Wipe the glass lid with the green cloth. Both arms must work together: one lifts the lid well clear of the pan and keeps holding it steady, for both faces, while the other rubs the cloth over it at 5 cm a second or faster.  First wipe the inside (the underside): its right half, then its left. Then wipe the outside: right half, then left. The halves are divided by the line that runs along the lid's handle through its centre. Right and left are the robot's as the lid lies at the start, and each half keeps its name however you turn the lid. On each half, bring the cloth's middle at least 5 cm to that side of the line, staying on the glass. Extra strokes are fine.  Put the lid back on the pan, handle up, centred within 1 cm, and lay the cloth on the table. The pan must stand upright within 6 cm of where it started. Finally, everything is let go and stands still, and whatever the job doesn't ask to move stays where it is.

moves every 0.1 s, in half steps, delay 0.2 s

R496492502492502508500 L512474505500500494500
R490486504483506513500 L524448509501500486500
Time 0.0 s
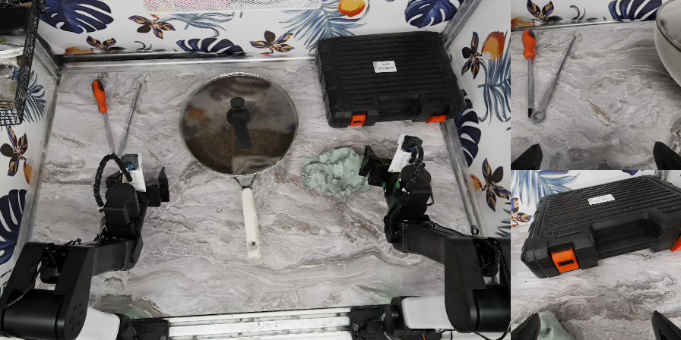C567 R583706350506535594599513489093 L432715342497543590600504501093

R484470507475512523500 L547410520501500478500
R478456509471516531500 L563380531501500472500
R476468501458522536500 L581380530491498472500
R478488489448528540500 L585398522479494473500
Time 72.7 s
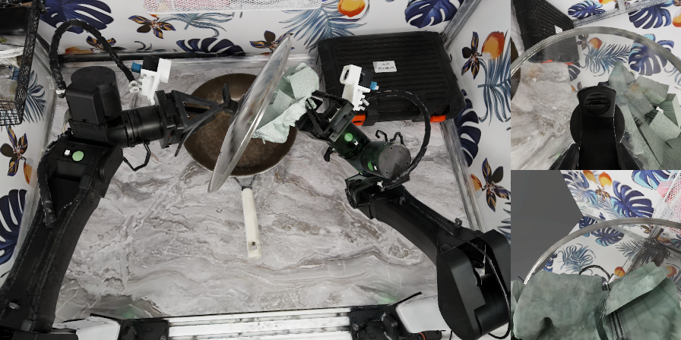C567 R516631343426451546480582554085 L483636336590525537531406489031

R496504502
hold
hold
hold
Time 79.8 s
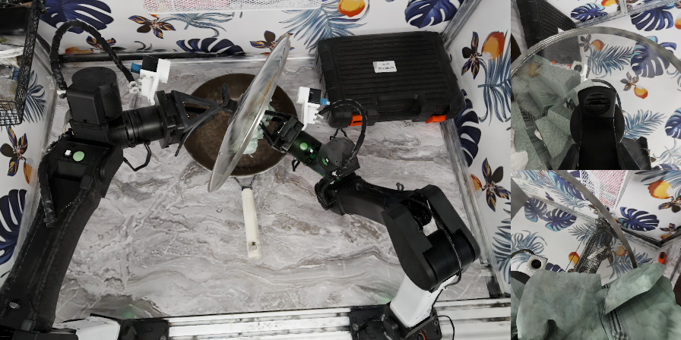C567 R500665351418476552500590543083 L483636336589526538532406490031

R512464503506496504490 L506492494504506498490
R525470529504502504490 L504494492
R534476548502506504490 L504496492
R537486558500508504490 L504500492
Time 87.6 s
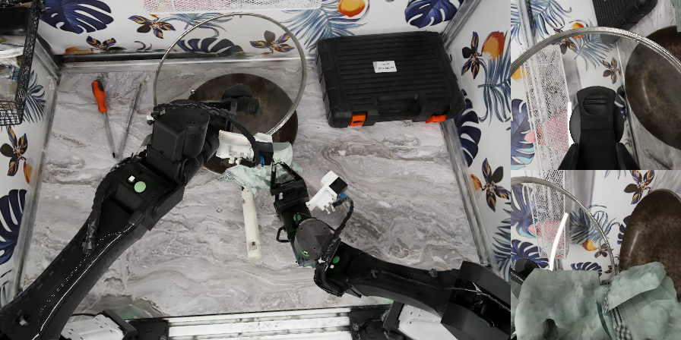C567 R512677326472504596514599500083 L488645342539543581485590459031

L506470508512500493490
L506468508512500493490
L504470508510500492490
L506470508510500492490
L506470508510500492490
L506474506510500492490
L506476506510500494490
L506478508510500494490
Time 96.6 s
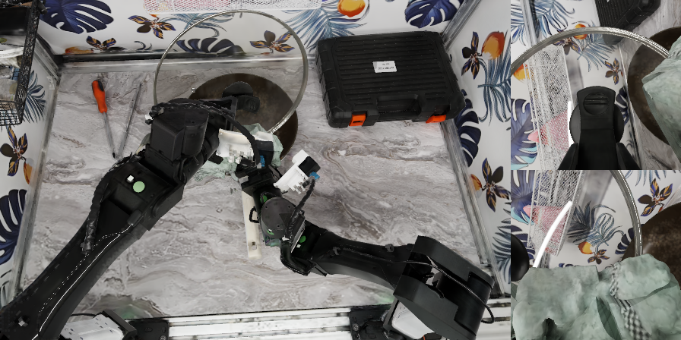C567 R500674336478503598539592506082 L488643342540542582486591460031

R497496514 L506482508508500494490
R497498514 L504482508508500494490
R497498514 L506482508508500494490
R500498510 L506482506508500494490
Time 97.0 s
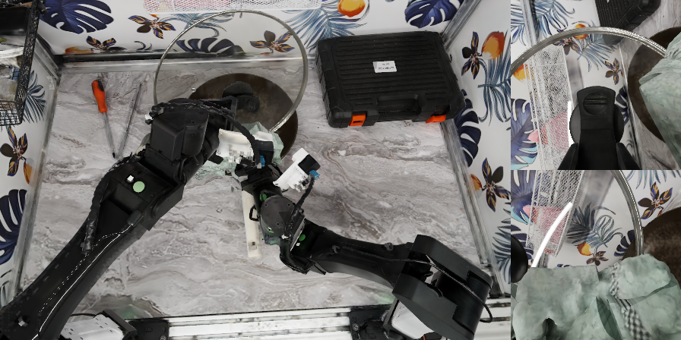C567 R501674337479502598541591507082 L488643342540542582486591460031

R502500506 L506482506508500494490
L506482508508500494490
L504482508508500494490
L506482508508500494490
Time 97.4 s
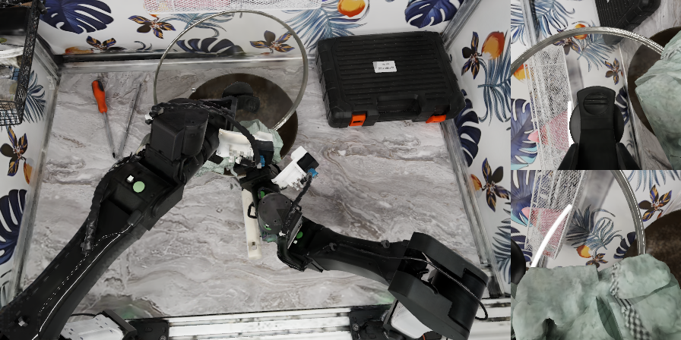C567 R501674338481502598541591506082 L488643342540542582486591460031

L506482506508500494490
L506482506508500494490
L504480508508500494490
L504482508508500494490
L506480508508500494490
L506482506508500494490
L506480506508500494490
L506480508508500494490
L506480508508500494490
L504482508508500494490
R527504513500494502490 L506480508508500494490
R557506527500488504490 L506480506508500494490
R578504538500484504490 L506480506508500494490
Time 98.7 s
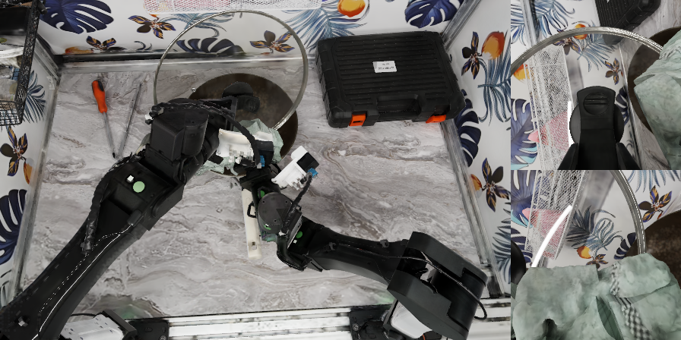C567 R501674339481502598541591506082 L488643342540542582486591460031

R580494536500480506490 L508482506508502492490
R536498512504480508490 L508482506508502492490
R494518490506484506490 L510482504506502492490
R449520468504492504490 L510484502506502492490
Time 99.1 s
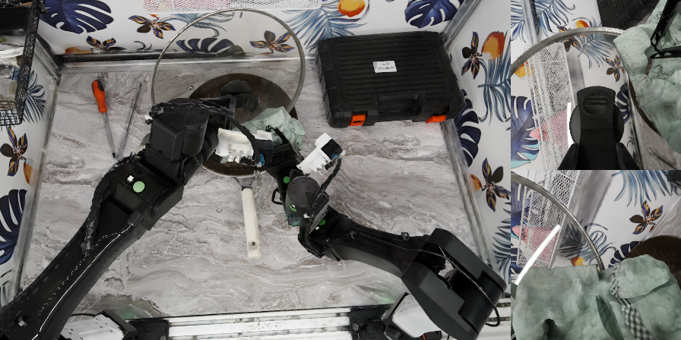C567 R515675347481502598541591506082 L488643343538541583486591461031

R422512458500500500490 L508484504506502494490
R410498456498504496490 L506484504506502494490
R412476462500508498490 L508484504506502494490
R459468484500502498490 L512484503506504492490
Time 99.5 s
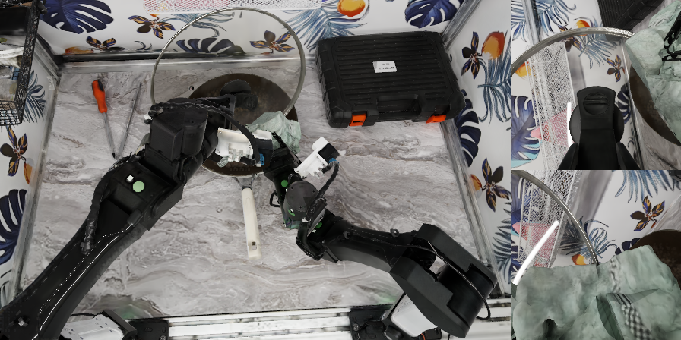C567 R510678345480501598540591507082 L487643343538541583486591462031

R510482504494500496490 L510484502506502492490
R555508521494494494490 L510484502506502492490
R579516530496488498490 L508484502506502492490
R593518532494484502490 L508486502504502494490
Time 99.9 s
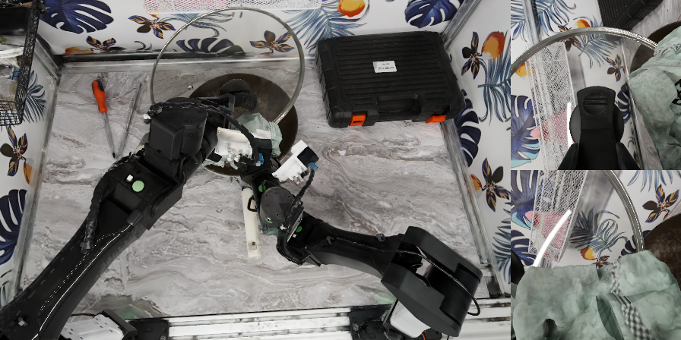C567 R501673342480499598539592509082 L487643343538541583486591462031

R587514532492478502490 L508490500
R577488520488474505490 L506490500
R572476509484470507490 L506490500
R558462501478466509490 L504490500
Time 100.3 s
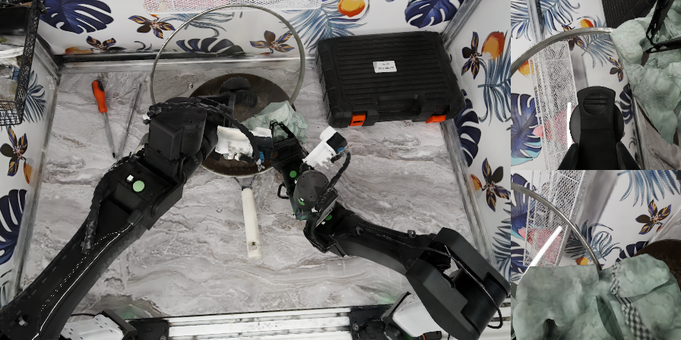C567 R517673350477501597538592509082 L488642344538539584488592463031

R546458498471464511490 L500490504
R526454505464464508490 L492490508506494500490
R512442511461466510490 L488488509506492500490
R494438510458468508490 L487488511506492500490
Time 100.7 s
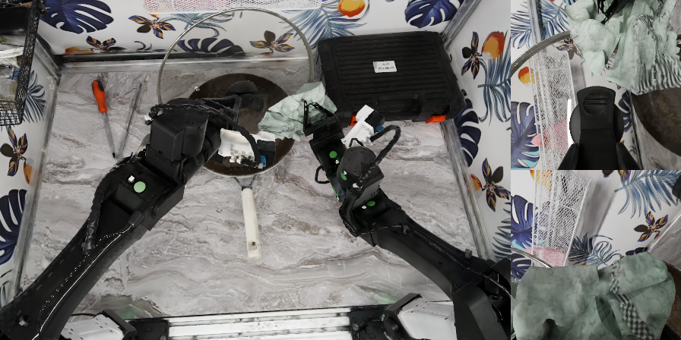C567 R532664354469506595534594505082 L490642342543540581487592462031

R484444507456470508490 L490488510506494500490
R466446506456476508490 L492490508506494500490
R453464510452482506490 L496490506506496500490
R438486505450490502490 L498490506
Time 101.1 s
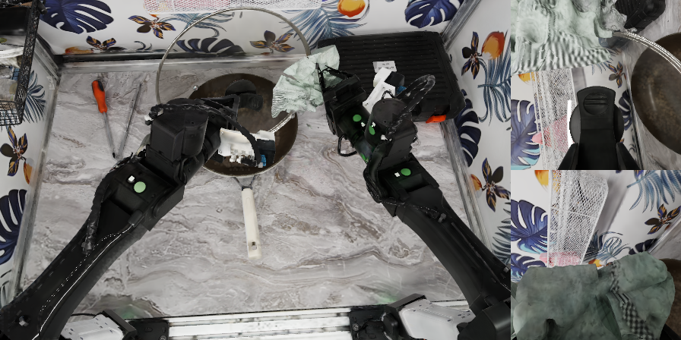C567 R534646360459514590529596498082 L490642343542539582488592462031

R428494499452494498490 L498490504
R419494482458500496490 L500490504
R417490474464506496490 L504490502
R418498462472512495490 L508490500502504496490
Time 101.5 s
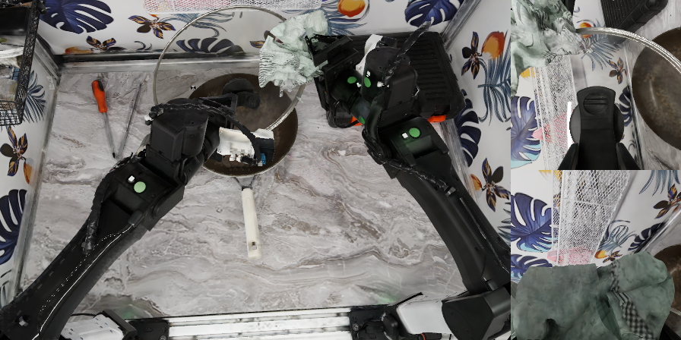C567 R526635365455527585528595485081 L488642343539539583488592463031

R414502454480514493490 L510490498502506496490
R418492458482506495490 L512492499502508496490
R423478468484498497490 L516494497502508496490
R465492482488488503490 L520494497502508496490
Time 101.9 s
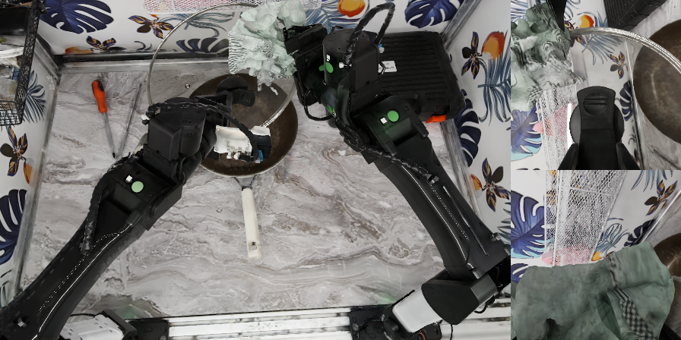C567 R517631364466537586530591473081 L486642344536539585488592463031

R510530490490484506490 L520490499504508496490
R550560504490482506490 L520490499504508496490
R571558515494482506490 L518484501506506494490
R548548508502490504490 L518472505510504490490
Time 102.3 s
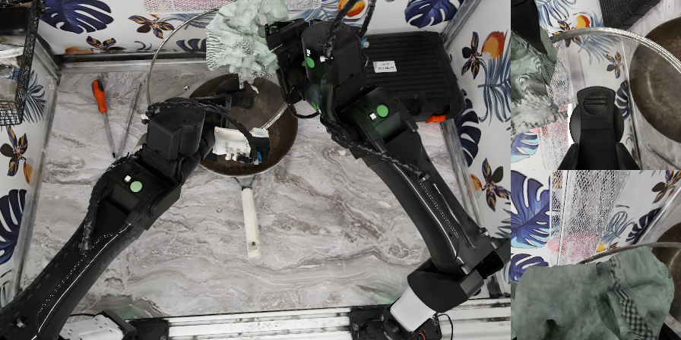C567 R511628362461538584529591472081 L486644343536542583486591460031

R510546492508492500490 L514462507513502489490
R457512474504494500490 L508462510515500489490
R425478471498498498490 L503456514517498489490
R411460468494502496490 L505456514517498489490
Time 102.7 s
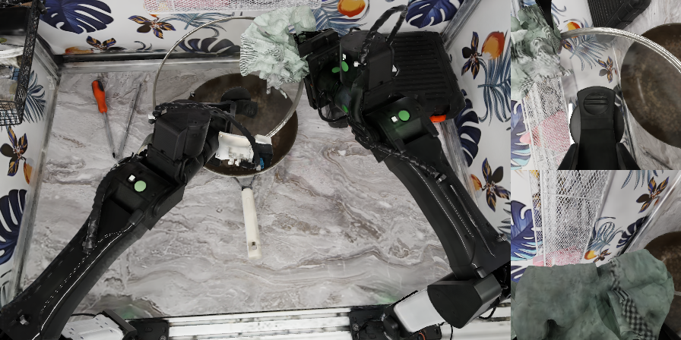C567 R522637365461539584528591471081 L487646342538546580483589457031

R406460464494502498490 L505456514517498489490
R446468447492498502490 L508462510515502489490
R487476435490492504490 L510464508514502491490
R541486438488492501490 L508464510514500491490
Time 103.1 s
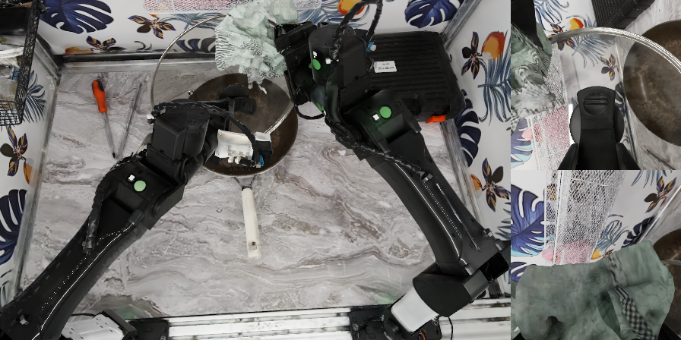C567 R512629362465538586530591472081 L487646343537544582485590458031

R571478435492492504490 L501464512514498493490
R585486434490490504490 L495464516514494493490
R581498438490490502490 L489466518514490493490
R566524447484488497490 L485460525511484484490
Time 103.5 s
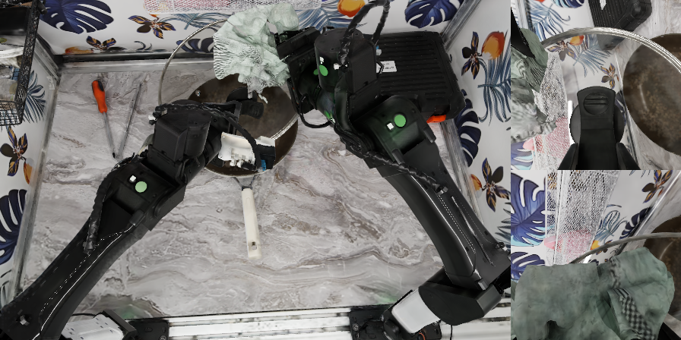C567 R516626356462541583530590470081 L490645341543544579484590459031

R556550455478488493490 L489454528507480476490
R550570458474488489490 L493446532502474464490
R550576458473490487490 L496438536496468454490
R550578458471490487490 L500442540490464448490
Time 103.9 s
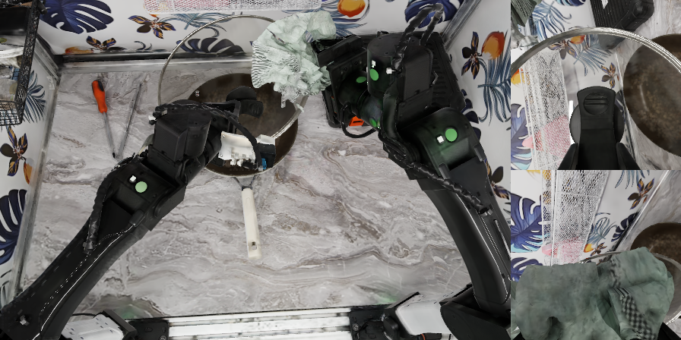C567 R529627351462545580531588465081 L490645341542543580488590458031

R552574458471492487490 L502462544482460445490
R552578458469492487490 L502496546470458447490
R550584458467494486490 L502524544462456448490
R548588458465494486490 L504544542456454450490
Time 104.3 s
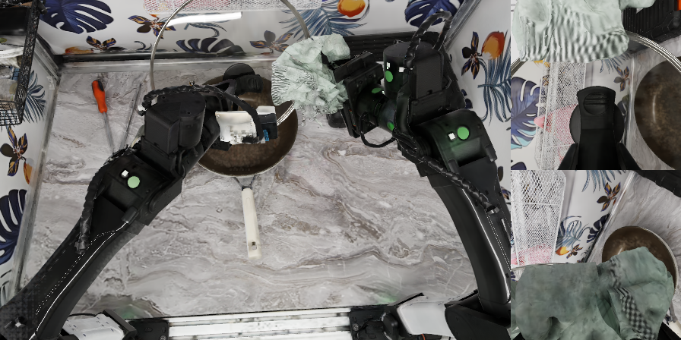C567 R539639349465559573537580453081 L490633344539535585516588456031

R546592458465494484490 L502552538456452452490
R546594462463494484490 L502560536456450452490
R546600464461496484490 L500562536458448452490
R546606468457496484490 L498568538458444454490
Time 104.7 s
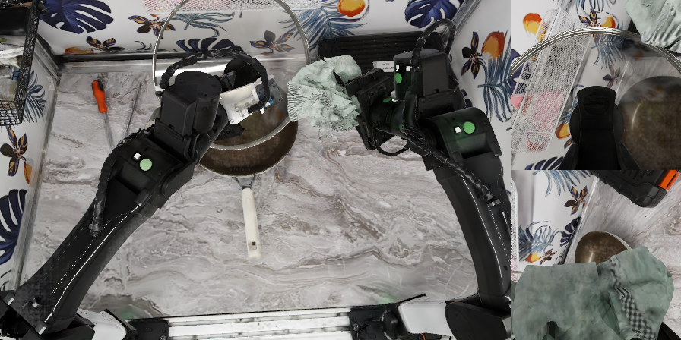C567 R548650346470571563542569442081 L491635348532542585545572447031

R544614468455498482490 L496574540458442456490
R542614468453496482490 L494584540460440460490
R544610466453498482490 L492592540462438462490
R544606466453498482490 L490598540464436466490
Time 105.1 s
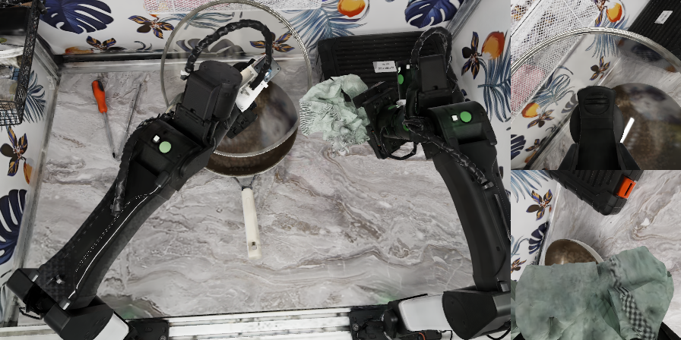C567 R555663345477583550547555431081 L493641352525552582570548448031

R546604466455500482490 L490602542463434468490
R544602464455500480490 L488600543467434470490
R544600462455500480490 L484600543471434473490
R542594462457500480490 L478600541473436477490
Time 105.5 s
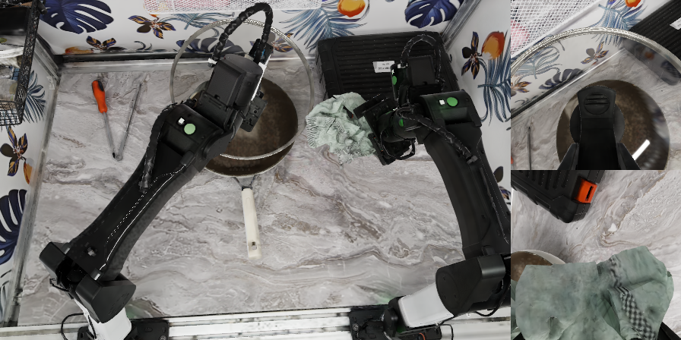C567 R562677345484593534550538422081 L496651358516561578589525462031

R542592460457500482490 L474600539475436479490
R540586460459500482490 L470598539479440481490
R538580458459500482490 L468596535481442485490
R532568459465500484490 L463588530482448491490
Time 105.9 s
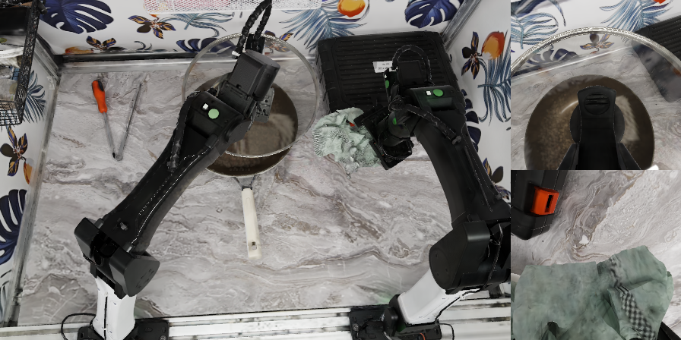C567 R567689344491598519552521417081 L499661364510567574598505482031

R528558459467500486490 L459580528484452495490
R520538461474500491490 L453564518488462503490
R514524461478500493490 L450550510490470510490
R510514460482500495490 L450542506491476514490
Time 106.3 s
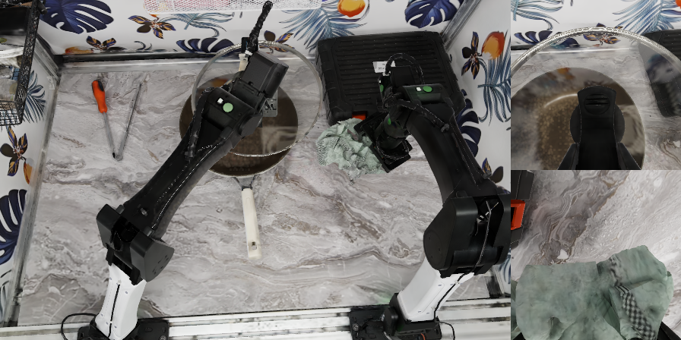C567 R571698344497600509552509415080 L502668368508570571600491498031

R506512460482500495490 L454540504491478516490
R506512462484500495490 L454540504491480518490
R506512462484500495490 L454540504491482518490
R504510466484500497490 L458540502491484518490
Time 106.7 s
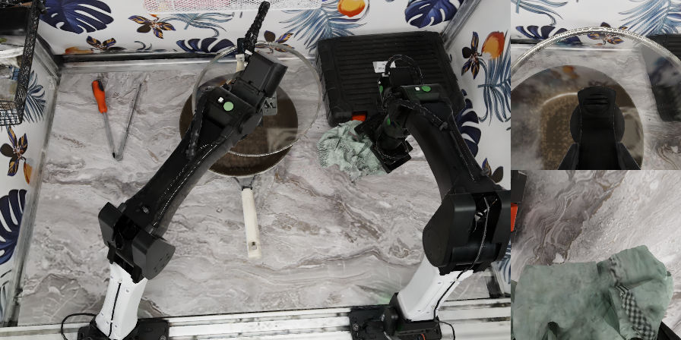C567 R572700344498600507552507415080 L501669369506570571599489502031

R503504474490500498490 L464534500493486516490
R501502486 L474526499495490514490
R500500494 L488514495498496508490
L496506496
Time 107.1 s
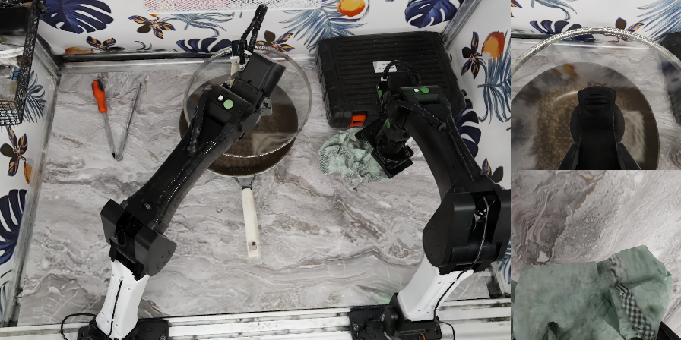C567 R573701340500600501552500415080 L496673370498572569599494509031

R498496502 L502504496
R498496502 L502504496
R498496502 L502502496
R498496502 L502498498
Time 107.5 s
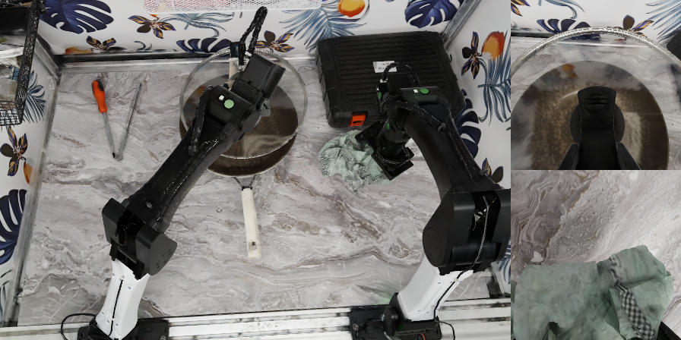C567 R573701339501600499552499415080 L495674370495573568599496511031

R498496502 L504494498
R500496502 L504490500
R500496502 L504488500
R500496502 L502488500
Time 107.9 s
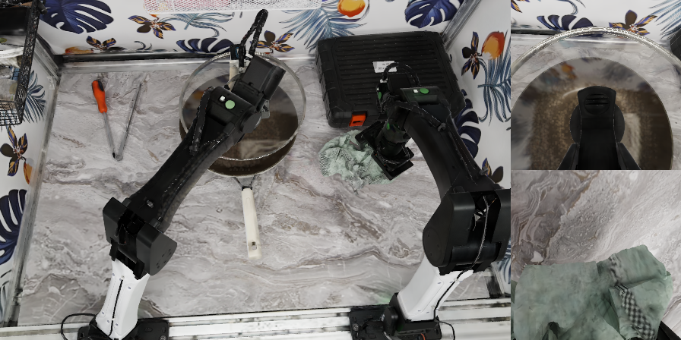C567 R573701339501600499552499415080 L495675369495574568599497511031

R500496502 L502490500
R500496502 L502490500
R500496502 L500490500
L500492500
L500492500
L500492498
L500492498
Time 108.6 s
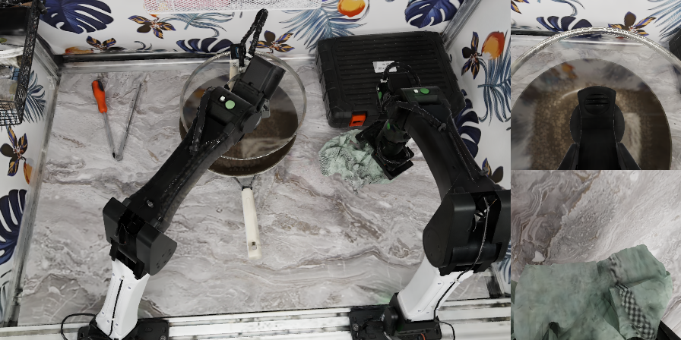C567 R573701339500600500552500415080 L495675370495573568599497511031

L500492498
L500492500
L500492500
L500494500
L500494498
L500494498
L500494500
L500494500
L500494500
L500494498
L500494500
L500494500
L500494500
L500494498
L500494498
L500496500
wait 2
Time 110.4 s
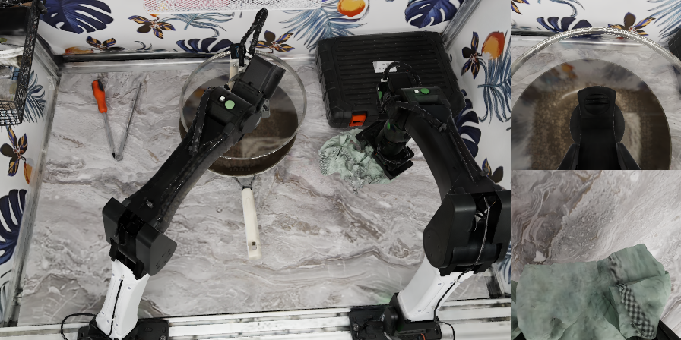C567 R573701339500600500552500415080 L495675369495573568599497511031

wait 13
R500528500 L498514496498500502490
R500554500 L494528492496498504490
R500582502 L489546485494498508490
R500592510 L483562479490496510490
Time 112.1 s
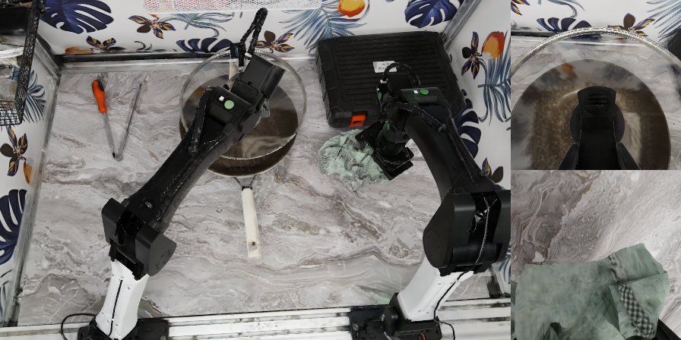C567 R573703339501600500552499415080 L495674369495573568599497511031

R497588518 L483566481492496510490
R497584520 L489560487494496506490
R499566520 L492544494
R499552518 L494526498
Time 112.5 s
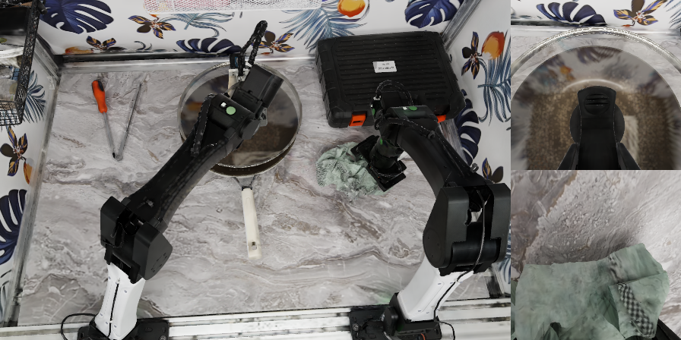C567 R573715337501600499552499415080 L493682367493576565599501511031

R499534514 L496512498
R499530512 L494504496
R499530512 L494504494
R499530512 L492508492
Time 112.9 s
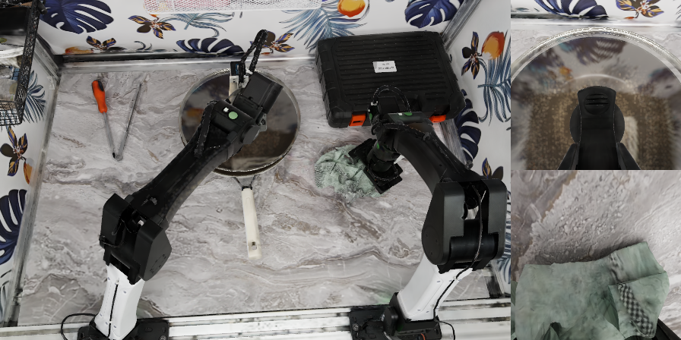C567 R573719337500600500552500415080 L493686367493576565599501511031

R497530512 L490512490
R499528512 L490516490498496504490
R499528512 L490514490498498504490
R500528510 L494510494
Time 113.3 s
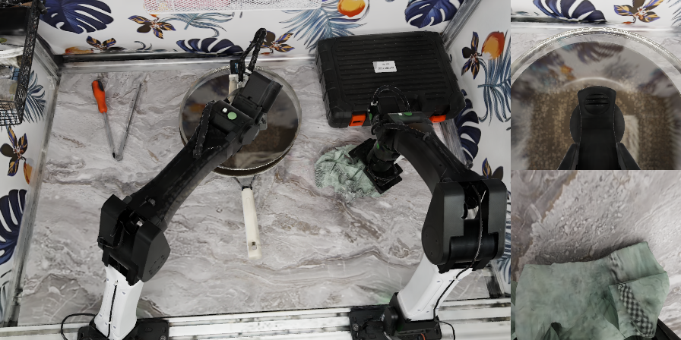C567 R573719337500600500552500415080 L493686367493575566599500511031

R500526510
R500526510 L500494502
R500526510 L500494502
R500526510 L498496502
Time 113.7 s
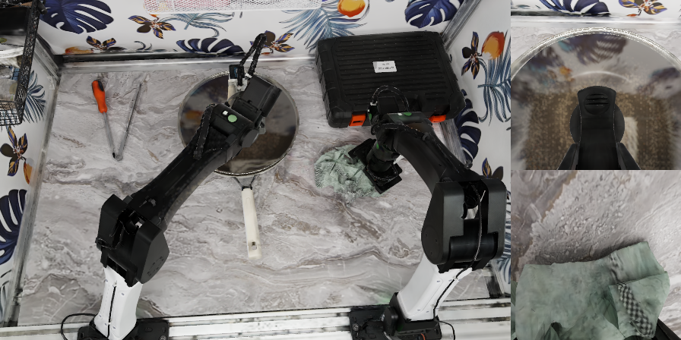C567 R573719337501600500552500415080 L492688366492576564599501511031

R500526510
R500526510
R500526510
R500526510
